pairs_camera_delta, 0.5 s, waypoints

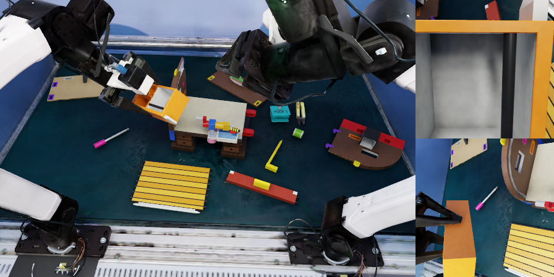R 48 -112 531, -57 -5 82, 75 36 55, 57. L -112 -79 629, 76 47 45, -47 88 -12, 58. Camera 686, 0 -68 -74

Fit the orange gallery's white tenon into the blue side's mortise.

R: position x=-6 y=+2 z=+5 rotation rx=+0.0 ry=-1.2 rz=-0.6 grip=+1 | L: position x=+62 y=-42 z=-14 rotation rx=+3.5 ry=+10.1 rz=-2.1 grip=-41
